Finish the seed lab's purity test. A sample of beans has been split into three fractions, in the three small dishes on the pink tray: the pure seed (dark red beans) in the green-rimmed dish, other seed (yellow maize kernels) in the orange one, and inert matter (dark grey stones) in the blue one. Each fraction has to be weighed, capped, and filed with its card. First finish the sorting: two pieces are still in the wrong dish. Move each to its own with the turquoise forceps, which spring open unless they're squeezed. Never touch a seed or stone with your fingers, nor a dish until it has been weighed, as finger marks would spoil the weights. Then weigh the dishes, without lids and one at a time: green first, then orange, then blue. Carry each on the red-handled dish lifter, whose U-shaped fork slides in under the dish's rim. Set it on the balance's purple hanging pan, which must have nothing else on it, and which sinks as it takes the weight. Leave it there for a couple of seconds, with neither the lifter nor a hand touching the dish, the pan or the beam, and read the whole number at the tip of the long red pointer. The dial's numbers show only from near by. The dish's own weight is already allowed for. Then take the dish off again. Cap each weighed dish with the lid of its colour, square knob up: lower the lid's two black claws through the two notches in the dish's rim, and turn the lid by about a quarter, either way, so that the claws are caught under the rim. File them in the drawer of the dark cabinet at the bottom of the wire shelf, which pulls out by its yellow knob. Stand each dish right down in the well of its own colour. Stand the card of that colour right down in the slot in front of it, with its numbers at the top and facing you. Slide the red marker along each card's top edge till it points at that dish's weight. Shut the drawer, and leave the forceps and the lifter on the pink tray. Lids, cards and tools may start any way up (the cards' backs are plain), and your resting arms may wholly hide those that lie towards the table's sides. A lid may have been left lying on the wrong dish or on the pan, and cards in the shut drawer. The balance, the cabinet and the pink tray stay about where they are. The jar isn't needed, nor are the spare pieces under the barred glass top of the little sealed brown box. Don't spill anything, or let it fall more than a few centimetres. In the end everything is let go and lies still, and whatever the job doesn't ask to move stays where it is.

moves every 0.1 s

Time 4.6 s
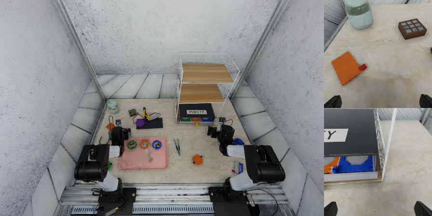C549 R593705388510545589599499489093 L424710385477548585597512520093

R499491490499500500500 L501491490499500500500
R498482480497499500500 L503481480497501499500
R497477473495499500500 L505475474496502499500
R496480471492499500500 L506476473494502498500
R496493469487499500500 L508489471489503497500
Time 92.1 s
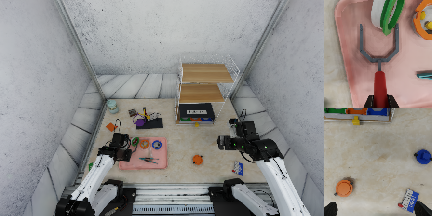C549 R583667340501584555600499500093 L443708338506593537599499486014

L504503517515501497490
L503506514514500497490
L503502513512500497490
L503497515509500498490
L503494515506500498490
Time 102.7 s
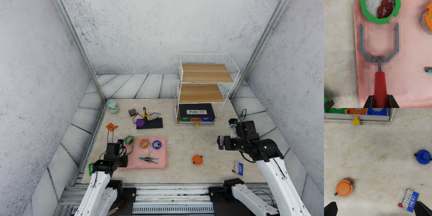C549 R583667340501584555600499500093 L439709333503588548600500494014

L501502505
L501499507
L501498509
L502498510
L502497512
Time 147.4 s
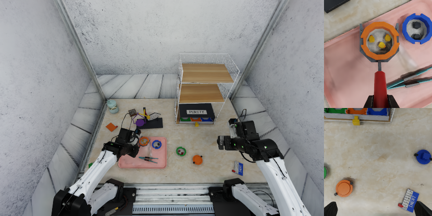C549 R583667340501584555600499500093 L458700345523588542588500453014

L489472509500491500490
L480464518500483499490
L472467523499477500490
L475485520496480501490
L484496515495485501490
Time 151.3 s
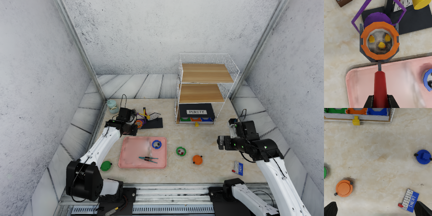C549 R583667340501584555600499500093 L452688370509588547598499482014

L499501509
L499502509
L500501506
L501501503
hold
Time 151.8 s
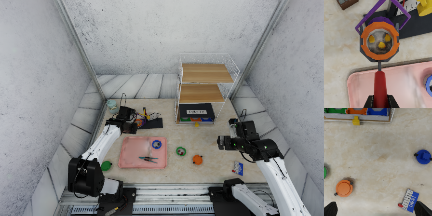C549 R583667340501584555600499500093 L451688372509588547599499483014

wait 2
L503500505
L504500509
L504500513
L505501513
L505504513
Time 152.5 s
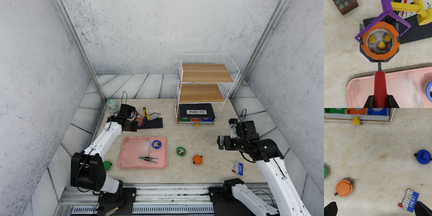C549 R583667340501584555600499500093 L452688377509588547599499483014

L505506512
L504506508
L503504505
L502502502
L502502501
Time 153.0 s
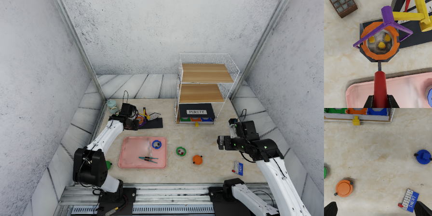C549 R583667340501584555600499500093 L452690379509588547599499483014

L502507500
L501511500
L501515499
L500520497
L500523495497501501490
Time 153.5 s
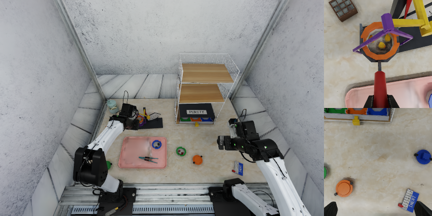C549 R583667340501584555600499500093 L453691381509587549599499483014

L499522495497502501490
L499519495497502501490
L499518495
L499518495
L498520494497501500490
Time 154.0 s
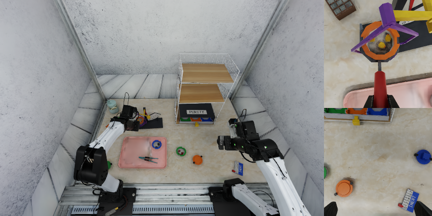C549 R583667340501584555600499500093 L453695381509587549598500482014

L498518494497501500490
L499515494497501500490
L500513493497501500490
L500512493497501500490
L500513492496501500490
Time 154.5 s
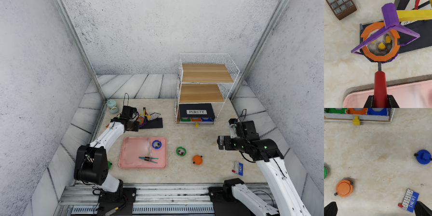C549 R583667340501584555600499500093 L452696382509586550598500483014

L500512492496501500490
L500510493496501500490
L500507495
L500504496
L500503497
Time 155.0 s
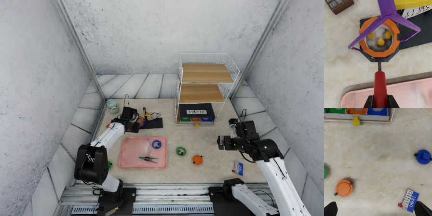C549 R583667340501584555600499500093 L452698380509588547598499482014

L500502497
L500501498
hold
hold
hold
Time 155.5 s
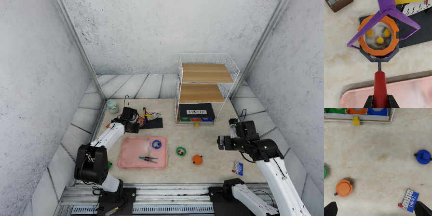C549 R583667340501584555600499500093 L452699380509588546598499482014

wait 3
L499499501
L498500501
L497500494
L496501487
L496499481
L496493480
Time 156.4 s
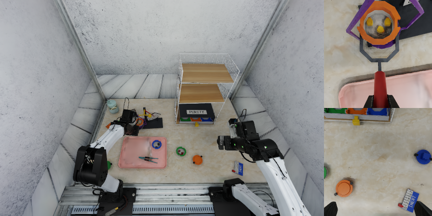C549 R583667340501584555600499500093 L451701375509590544598499482014

L498488488504500500490
L498489489504500500490
L498492489
L498493487
L498492491
